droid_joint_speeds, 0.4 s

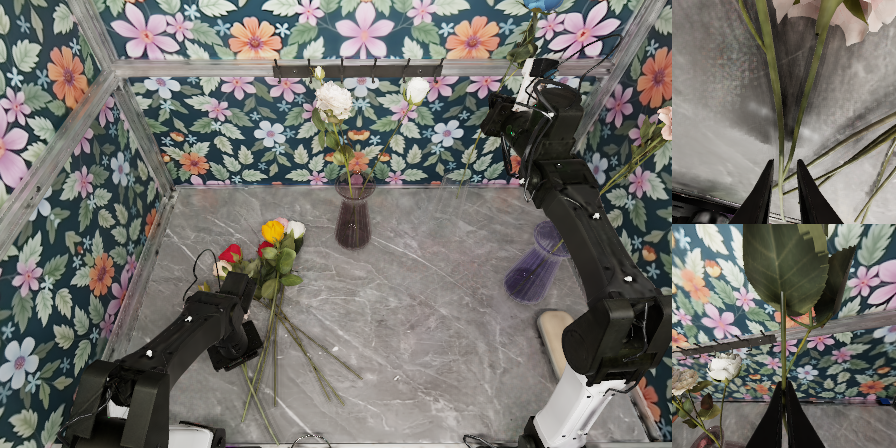R joints 4 104 109 -8 -5 15, 566 -250 436, 99 16 -6, 14 -96 -26, 4. L joints -10 77 40 -51 0 -41, 200 270 32, 3 1 -100, 49 -87 1, 24. Camera -119 61 886, 63 0 -77, 0 -100 0

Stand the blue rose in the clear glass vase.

[-0.06, 0.13, -0.14, 0.08, -0.04, 0.13, 0.99, 0.00, 0.03, -0.05, 0.09, 0.00, 0.00, 0.75]
